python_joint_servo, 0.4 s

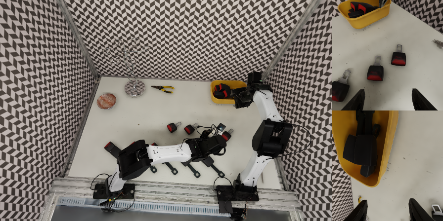R joints -8 113 99 -53 -13 70, 472 -333 142, 42 16 -89, -87 -21 -44, 60. L joints -73 115 86 -12 -27 -20, 238 -194 140, 63 -51 -59, -63 -77 -1, 64. Camera -117 49 971, 53 0 -85, 1 -100 0
right.servo_j([-0.138, 1.964, 1.732, -0.918, -0.225, 1.229])
right.gripper.move(0.060)
left.servo_j([-1.270, 2.008, 1.505, -0.201, -0.467, -0.352])
left.gripper.move(0.064)

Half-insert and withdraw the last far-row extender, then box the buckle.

right.servo_j([-0.143, 1.959, 1.727, -0.925, -0.230, 1.218])
right.gripper.move(0.059)
